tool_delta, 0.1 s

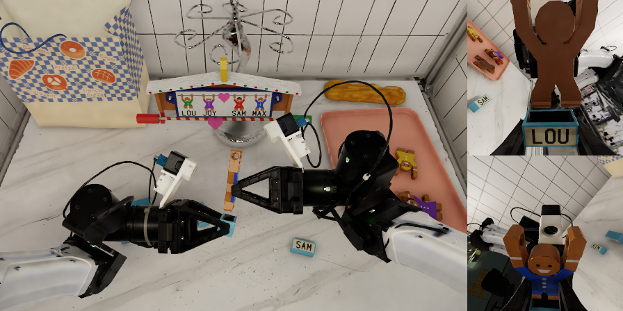R 14 468 251, -100 4 0, 3 83 55, 29. L -13 506 207, 100 -6 -4, -7 -82 -57, 47. Camera 714, 1 83 56, 100 -1 0

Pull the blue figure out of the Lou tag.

R505505500500499499471 L488501497500493498455
